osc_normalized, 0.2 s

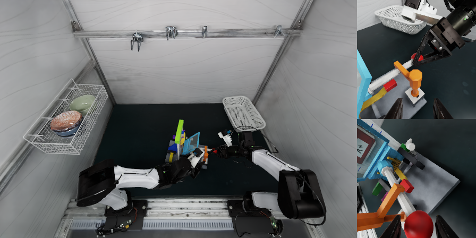R 264 -163 107, 31 77 -56, 49 -63 -60, 40. L 189 -67 153, 58 -72 -38, -77 -63 1, 39. Camera -134 37 862, 65 1 -76, 0 -100 -1

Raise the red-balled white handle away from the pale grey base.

[0.000, 0.000, 0.000, 0.000, 0.000, 0.000, 0.38, 0.000, 0.000, 0.000, 0.000, 0.000, 0.000, 0.18]
